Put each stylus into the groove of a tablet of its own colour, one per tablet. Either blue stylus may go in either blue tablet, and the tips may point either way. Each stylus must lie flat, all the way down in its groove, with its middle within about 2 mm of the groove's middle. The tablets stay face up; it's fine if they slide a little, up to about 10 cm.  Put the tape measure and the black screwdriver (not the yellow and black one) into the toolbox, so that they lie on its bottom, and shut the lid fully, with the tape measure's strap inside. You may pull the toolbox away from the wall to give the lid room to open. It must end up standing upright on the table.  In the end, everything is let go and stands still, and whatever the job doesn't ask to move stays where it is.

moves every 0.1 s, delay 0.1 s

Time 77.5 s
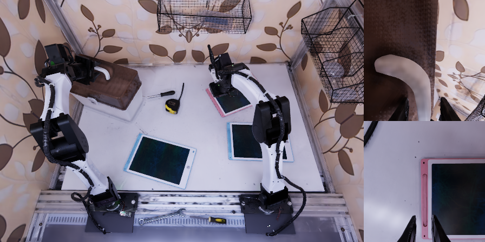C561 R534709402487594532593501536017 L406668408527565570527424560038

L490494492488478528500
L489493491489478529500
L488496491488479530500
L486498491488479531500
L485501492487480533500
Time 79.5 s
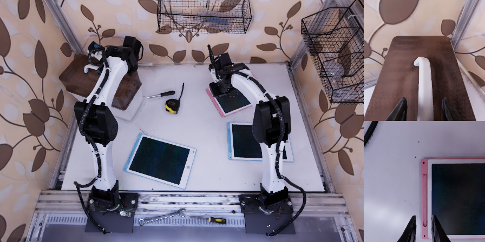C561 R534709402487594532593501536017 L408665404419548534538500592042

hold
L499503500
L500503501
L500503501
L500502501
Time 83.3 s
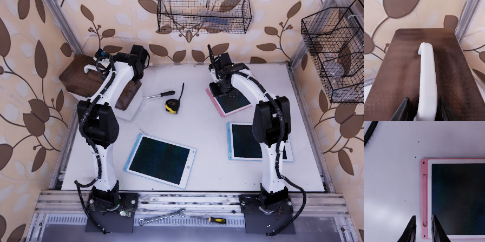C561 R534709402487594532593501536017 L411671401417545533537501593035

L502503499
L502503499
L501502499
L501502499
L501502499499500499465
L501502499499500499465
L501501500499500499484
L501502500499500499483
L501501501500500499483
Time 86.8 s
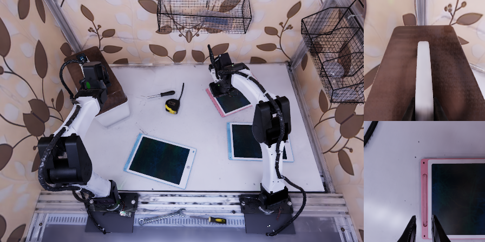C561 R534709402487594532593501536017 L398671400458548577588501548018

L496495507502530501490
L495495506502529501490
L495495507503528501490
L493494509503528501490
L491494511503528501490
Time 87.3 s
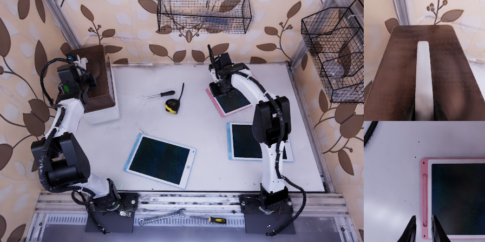C561 R534709402487594532593501536017 L390671402482549585598500520018

L501489508502523508490
L514484505502517515490
L527479501502511524490
L534473501502509530490
L535471498502505536490
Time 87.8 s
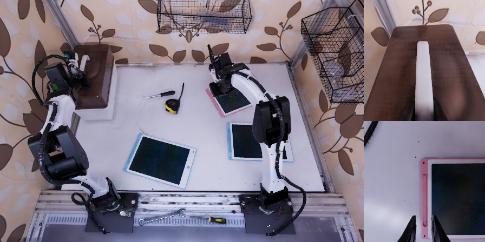C561 R534709402487594532593501536017 L390670405496549587600508500018

L529470495503502539490
L521471492505498541490
L515471492506496542490
L512472492507494543490
L509471493508493543490
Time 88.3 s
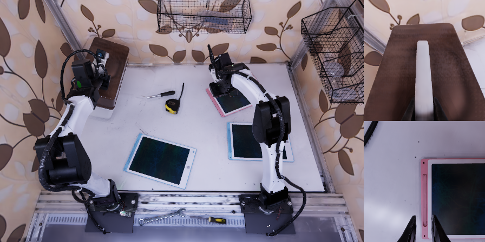C561 R534709402487594532593501536017 L409668405491547588590541487018

L506471493509492544490
L502471493511490544490
L499471493512489544490
L497469494514488543490
L494468496515486543490
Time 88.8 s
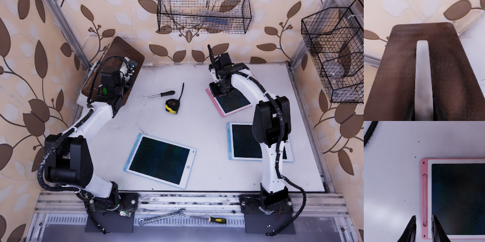C561 R534709402487594532593501536017 L426672404484541590565573479018

L492467497517485543490
L489465497519484540490
L487461496520484538490
L486457496522484534490
L485453496523484531490
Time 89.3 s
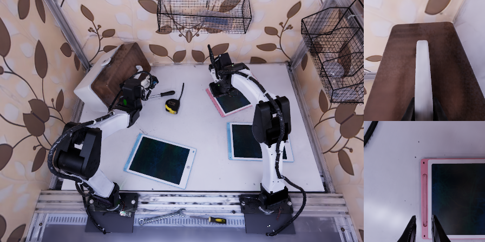C561 R534709402487594532593501536017 L437682404476531592526593476018

L484448495525484526490
L483442495527484522490
L479434495528483514490
L476427494528483507490
L474423494528483502490
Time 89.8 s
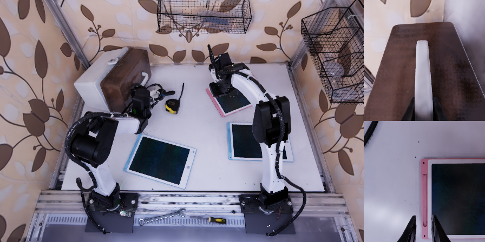C561 R534709402487594532593501536017 L441690404473522594496597476018

L474425493527483499490
L474429492525483499490
L475433492524484499490
L476437492522485499490
L478443492520486498490
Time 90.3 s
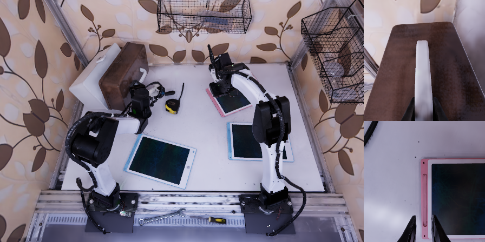C561 R534709402487594532593501536017 L440685405470514594494598483018

L481452492517487497490
L485466495514490497490
L493482498509495497490
L502494502504501498490
L510502504501505498490
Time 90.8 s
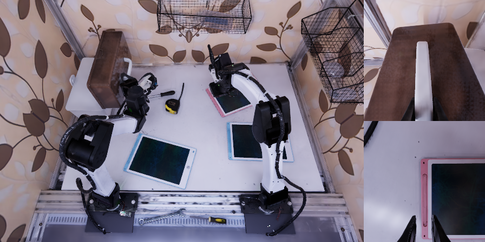C561 R534709402487594532593501536017 L431670402454499589495600498018

L512503505501506497490
L511503505501506497490
L510503504501506497490
L509503504501505497490
L507503504501504497490
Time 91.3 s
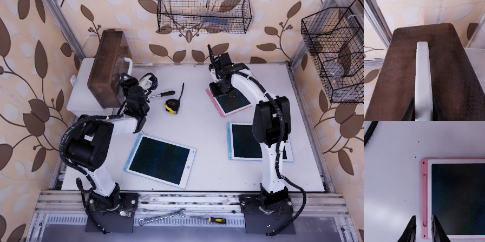C561 R534709402487594532593501536017 L432670402455499589495600498018

L505503503501503498490
L502503502
L501503502
L500503501
L500503501
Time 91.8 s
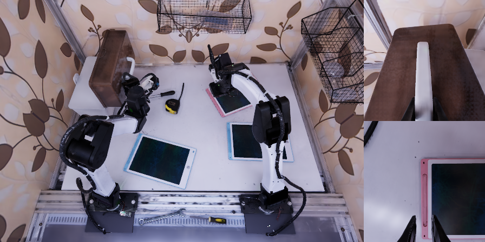C561 R534709402487594532593501536017 L433670402458499591496600499018

L499503500
L499503500
L499503500
L498503500
L498503499
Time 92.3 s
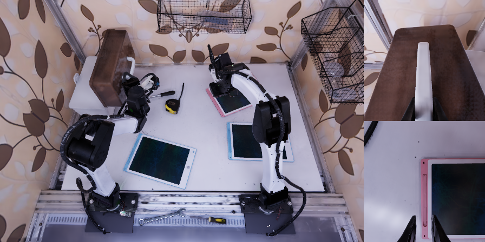C561 R534709402487594532593501536017 L434670403459499591497600500018

L498503499
L498503499
L498503499499499500524
L498503499499499500524
L498503499498499501520
L496510498494498503500
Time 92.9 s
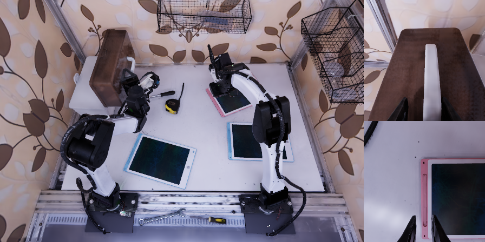C561 R534709402487594532593501536017 L434668403460496591500600505040

L496513498493498504500
L496513498493498504500
L497511498494498504500
L497510497495498503500
L497507497496498503500
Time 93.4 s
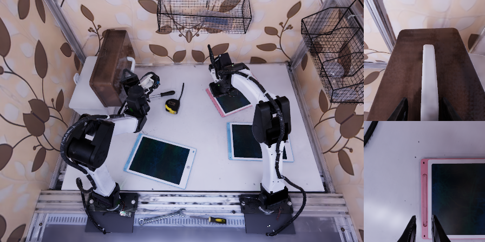C561 R534709402487594532593501536017 L434669403460497592499600502040

L497505498497498502500
L498504498
L499502498
hold
hold
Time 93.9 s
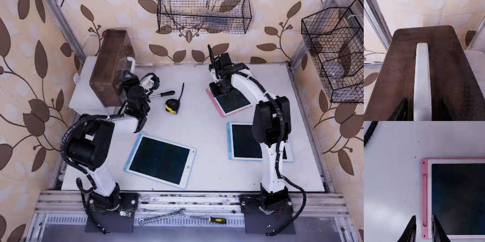C561 R534709402487594532593501536017 L434671403459499591497600499040

hold
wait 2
L509496491
L518493483
L527494476
L530492473
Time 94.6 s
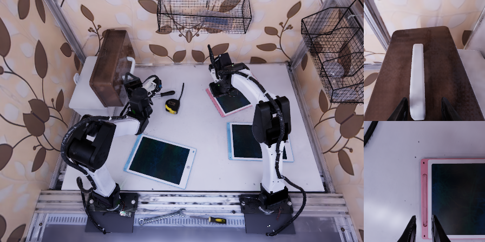C561 R534709402487594532593501536017 L438672400459501591496600498040

L523497480501500497500
L517503488498500496500
L514508499494501492500
L514513506490503488500
L518514512486504484500
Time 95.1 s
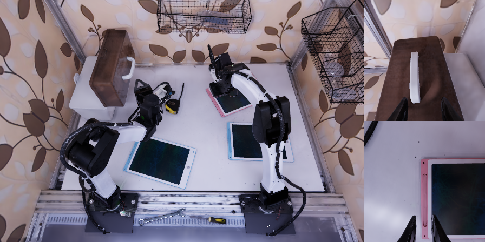C561 R534709402487594532593501536017 L447675394461506592497600492040

L522516515484506482500
L524523516479507479500
L525531515474508478500
L527540516468509475500
L526552517462509474500
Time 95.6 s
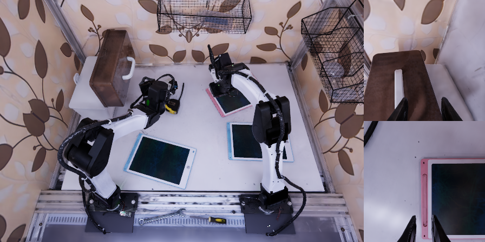C561 R534709402487594532593501536017 L455679400470532590515595472040

L523563515456510473500
L523567511453511472500
L522564507452512470500
L523560505452512468500
L522556502454512468500
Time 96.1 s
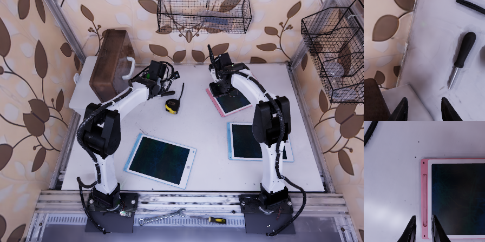C561 R534709402487594532593501536017 L461695413494574567534565432040

L522553499456512469500
L520544491463510474500
L518534485470509479500
L515521479479507485500
L513510481486506490500
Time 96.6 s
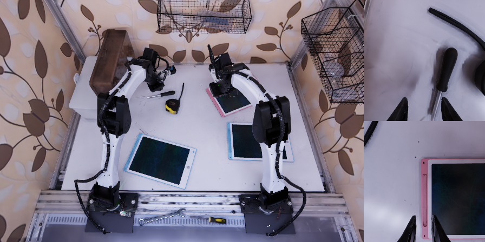C561 R534709402487594532593501536017 L464712419522592533540523411040

L510504486491504493500
L508502492494503494500
L507503495495502495500
L506505495496502496500
L504505496496502497500
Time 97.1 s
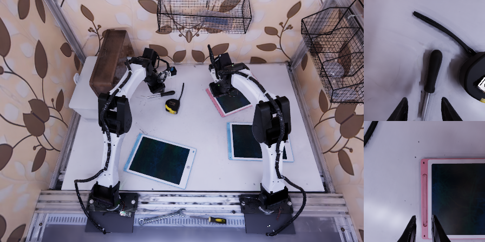C561 R534709402487594532593501536017 L466712416528593525538513408040

L502504497497501498500
L501502499
hold
L499499501
L499498501
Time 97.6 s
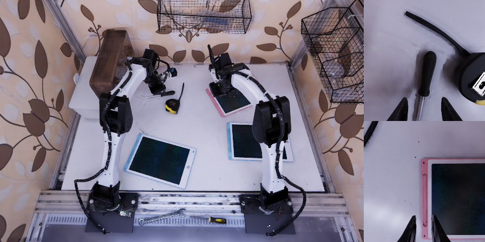C561 R534709402487594532593501536017 L467714414530593522537510408040

L499498501
L499498501
L500498501
L499499501
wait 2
L500508502
L501517503
L501525503
L501530503
L502529503
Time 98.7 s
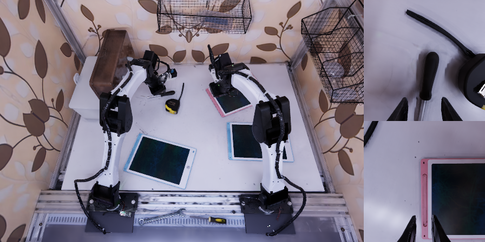C561 R534709403487594532593501536017 L467717416530593523537511408040

L502529502
L501523500
L501516499
L501512499
L501511498
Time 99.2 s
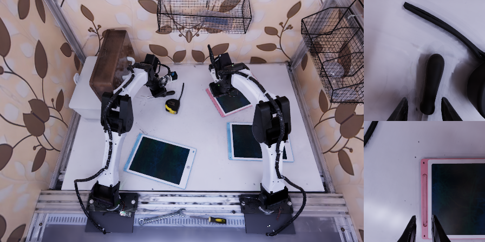C561 R534709403487594532593501536017 L468722417530592524537511408040

L501511497
L500511497
L500511497
L500509497
L501505498
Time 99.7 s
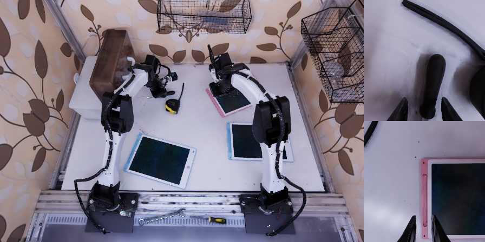C561 R534709403487594532593501536017 L468724417530593523537511408040

hold
hold
hold
L499498501
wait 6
L500498500501500500494
L500498500501500500494
L500498500500500500488
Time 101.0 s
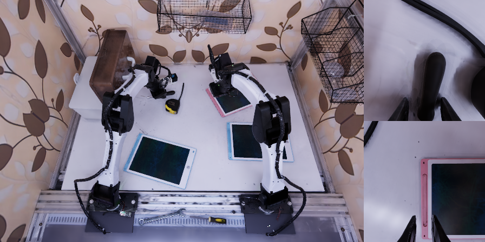C561 R534709403487594532593501536017 L467725416529593522537510408037

L500498500500500499488
L500498500500500499488
L501498500500500499488
L501498499500500499488
L501498499500500499488
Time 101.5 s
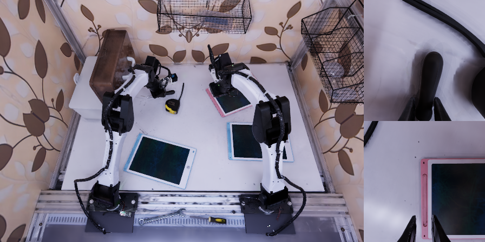C561 R534709403487594532593501536017 L467725416529593522537510408022

L501498499500500499494
L501498499500500500494
L501498499500500500494
L501498500500500500504
L500499500
hold
L500488499
L500477499
L501460491
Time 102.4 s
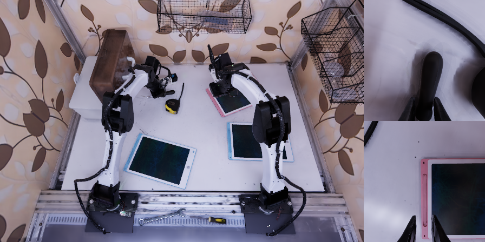C561 R534709403487594532593501536017 L467725416529593522538510408022

L502443486
L503428469504501500500
L505418453505502500500
L500421437505501501500
L495429434506499502500
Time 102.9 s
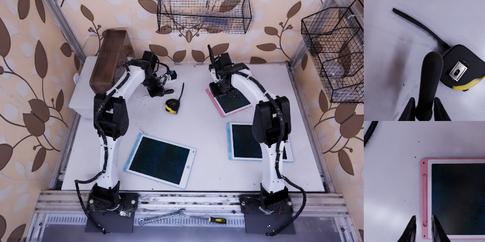C561 R534709403487594532593501536017 L467707404529593520537509407022

L482443434505496502500
L473451435504494503500
L463456439504491503500
L456458441504488503500
L445461445504484503500
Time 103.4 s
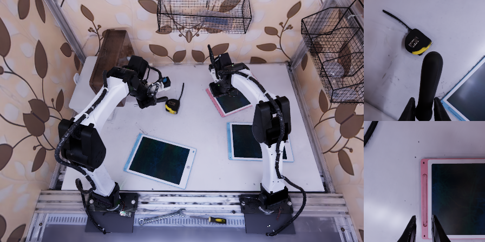C561 R534709403487594532593501536017 L459682373528592527541514410022

L437464447504481503500
L429470453503476503500
L425475457502473503500
L420482467500468503500
L416486475499466502500
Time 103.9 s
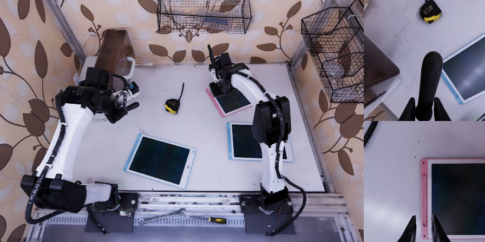C561 R534709403487594532593501536017 L430668355516589542568520429022

L413490490499465501500
L413491502500467501500
L419492524503475501500
L424495543504482501500
L437504564506493500500
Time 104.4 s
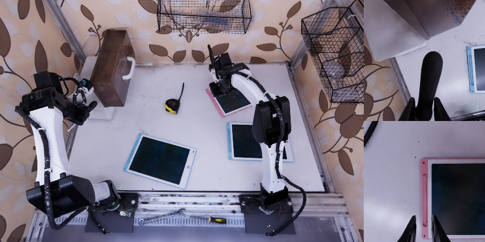C561 R534709403487594532593501536017 L399667353498591542591518464022

L447508578507500500500
L464512587509508500500
L474514592510512501500
L488517593510515501500
L499520594509517500500
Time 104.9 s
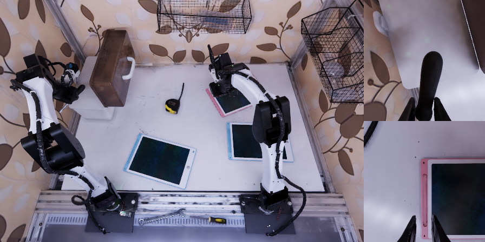C561 R534709403487594532593501536017 L381676381500591542593515466022

L511523591508518500500
L517525586507517499500
L517524566505514500500
L515522549504511500500
L510514525502508500500
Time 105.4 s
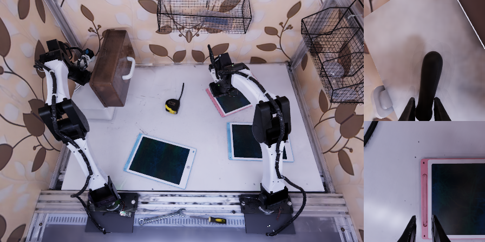C561 R534709403487594532593501536017 L386688414510588546585516451022

L505504514502505500500
L501499507503503500500
L499498506503503500500
L499499506502503500500
L499499506502503500500
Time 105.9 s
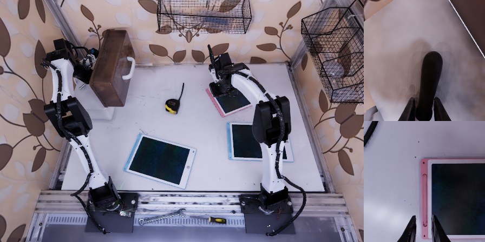C561 R534709403487594532593501536017 L388691417512588546583516447022

L499499506
L499502503
L499504501
L498503501
hold
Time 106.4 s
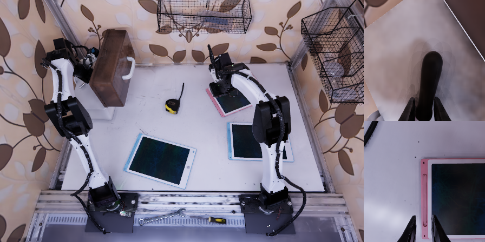C561 R534709403487594532593501536017 L389691419513588547582517445022

hold
hold
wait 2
L502512502
L502525506
L503539509
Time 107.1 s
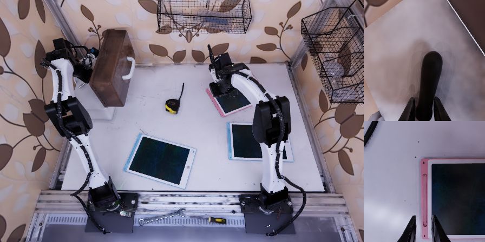C561 R534709403487594532593501536017 L388693419513588546582517445022

L504545512
L504546516
L503548519503499501500
L505548519503499501500
L505546518
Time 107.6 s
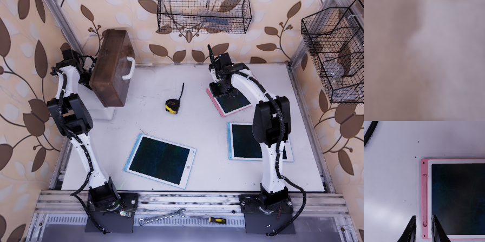C561 R534709403487594532593501536017 L388709421514588545582515445022

L504537515502498501500
L503530513502498501500
L502519509
L502512505
L502508502
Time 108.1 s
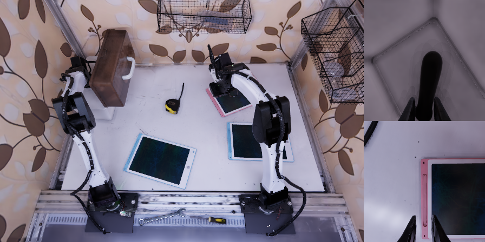C561 R534709403487594532593501536017 L389720426514587547582516445022

L503508500
L503508499
L503508499
L503506499
L501503500
